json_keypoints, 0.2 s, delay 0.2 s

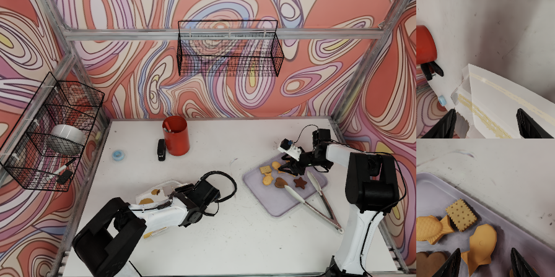R 450 -243 38, 30 63 -71, 90 -43 0, 58. L 298 155 52, 63 21 -75, -72 -22 -66, 71. Camera -109 71 890, 64 0 -77, -1 -100 -1
{"right": {"points": [413.8, -319.1, 123.8, 415.3, -226.3, 38.3, 485.4, -260.0, 38.3]}, "left": {"points": [223.0, 129.7, 141.8, 265.4, 145.0, 21.6, 330.8, 165.1, 81.7]}}

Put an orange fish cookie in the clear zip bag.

{"right": {"points": [414.8, -308.4, 105.3, 415.3, -215.6, 19.8, 486.0, -249.6, 19.3]}, "left": {"points": [222.8, 129.9, 141.6, 265.6, 145.3, 21.7, 330.2, 165.2, 81.2]}}
